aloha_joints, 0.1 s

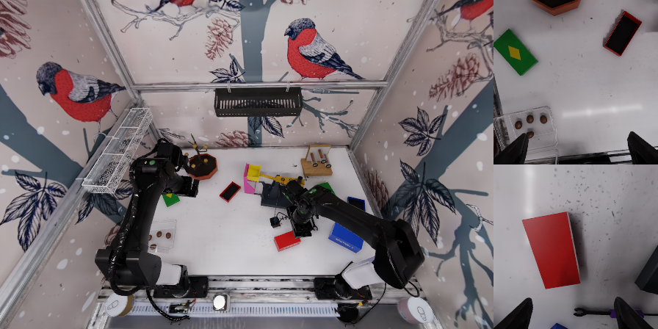R joints 36 85 62 -64 -4 -64, 203 -141 104, 0 10 -99, 99 17 2, 75. L joints -1 82 89 -82 2 5, 286 292 247, 28 -3 -96, -10 -99 0, 90. Camera -121 34 899, 64 2 -77, 1 -100 -2
[-0.025, 1.426, 1.561, -1.423, 0.038, 0.083, 1.00, 0.631, 1.484, 1.076, -1.113, -0.073, -1.112, 0.83]

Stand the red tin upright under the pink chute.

[-0.025, 1.426, 1.561, -1.423, 0.038, 0.083, 1.00, 0.747, 1.486, 1.050, -1.114, -0.067, -1.160, 0.82]
